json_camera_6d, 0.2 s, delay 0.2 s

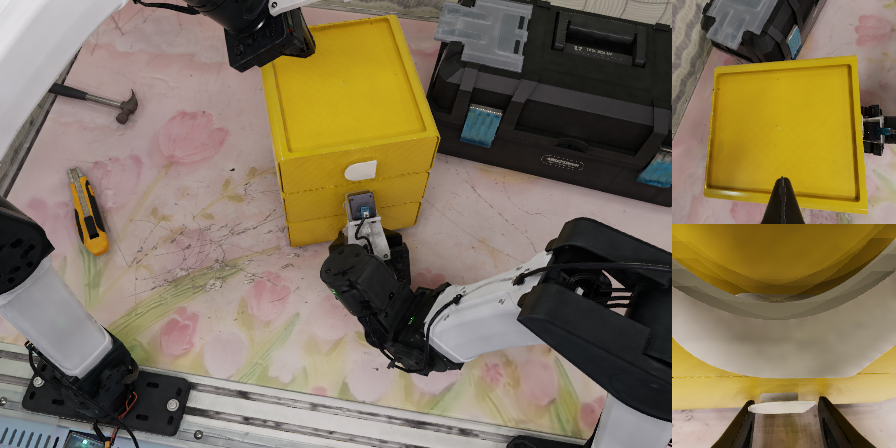R 34 17 801, -13 -54 83, 98 -18 4, 48. L -35 -185 592, 51 16 84, 20 94 -30, 0. Camera 744, 1 -48 -88
{"right": {"position": [0.034, 0.017, 0.801], "rotation": [-0.126, -0.821, -0.557, 0.983, -0.179, 0.042], "gripper": 0.048}, "left": {"position": [-0.035, -0.185, 0.592], "rotation": [0.835, -0.317, -0.450, 0.197, 0.935, -0.295], "gripper": 0.000}}

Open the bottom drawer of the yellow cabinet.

{"right": {"position": [0.028, 0.006, 0.795], "rotation": [-0.082, -0.802, -0.591, 0.983, -0.162, 0.084], "gripper": 0.048}, "left": {"position": [-0.035, -0.181, 0.587], "rotation": [0.834, -0.310, -0.456, 0.177, 0.934, -0.310], "gripper": 0.000}}
